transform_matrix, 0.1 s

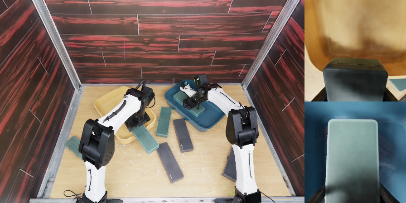R 534 -149 70, 39 28 -88, 62 -78 3, 68. L 346 150 121, 7 14 -99, 59 -81 -7, 69. Camera -123 70 896, 63 0 -78, -1 -100 0
right matrix: 0.680 0.623 0.386 0.534 0.560 -0.781 0.275 -0.149 0.473 0.029 -0.881 0.070; gripper: 0.068
left matrix: 0.808 0.585 0.072 0.346 0.572 -0.808 0.142 0.150 0.141 -0.073 -0.987 0.121; gripper: 0.069

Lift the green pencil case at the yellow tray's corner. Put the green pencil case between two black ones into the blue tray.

right matrix: 0.652 0.650 0.391 0.541 0.555 -0.760 0.339 -0.138 0.517 -0.004 -0.856 0.042; gripper: 0.056
left matrix: 0.808 0.585 0.071 0.345 0.572 -0.808 0.142 0.150 0.141 -0.074 -0.987 0.121; gripper: 0.056
